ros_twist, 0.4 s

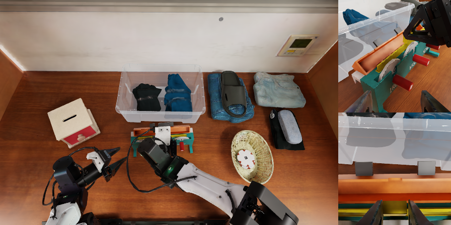R 328 8 125, 81 6 -59, 7 -100 0, 21. L 248 158 139, 62 -75 -22, -77 -64 2, 45. Camera 60 -15 820, 47 -1 -88, 0 -100 1

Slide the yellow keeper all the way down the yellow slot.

right_twist: {linear: {x: -0.001, y: 0.000, z: -0.002}, angular: {x: 0.00, y: 0.00, z: 0.00}}
right_gripper: {position: 0.009}
left_twist: {linear: {x: 0.000, y: 0.000, z: 0.000}, angular: {x: 0.00, y: 0.00, z: 0.00}}
left_gripper: {position: 0.046}
